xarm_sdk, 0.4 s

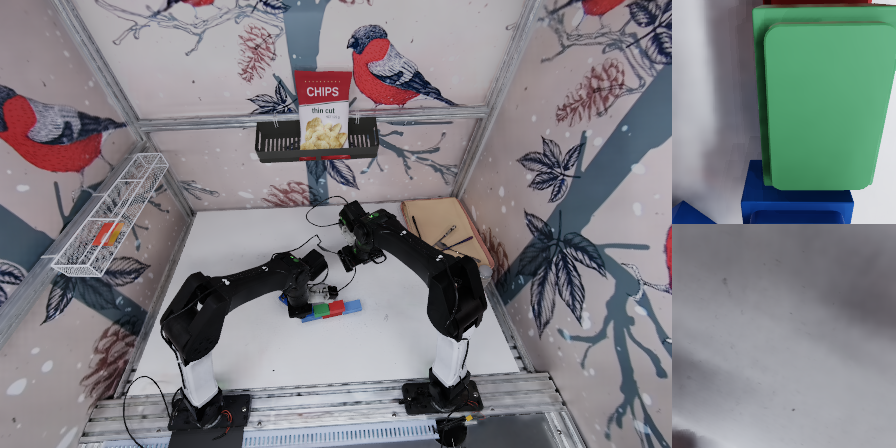R 357 -109 138, 22 11 -97, 42 -91 0, 73. L 246 73 48, 0 2 -100, -99 -16 0, 31. Camera -125 -28 871, 66 -2 -75, -5 -100 -2
right.set_servo_cartesian([356.6, -109.1, 138.4, -179.8, -14.3, 24.6])
right.set_gripper_position(697)
left.set_servo_cartesian([245.8, 72.8, 47.8, -179.9, 1.1, -80.6])
left.set_gripper_position(296)

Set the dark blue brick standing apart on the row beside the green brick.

right.set_servo_cartesian([356.9, -109.0, 138.5, -179.8, -14.4, 24.6])
right.set_gripper_position(705)
left.set_servo_cartesian([242.3, 73.5, 41.7, -180.1, 1.2, -80.4])
left.set_gripper_position(192)
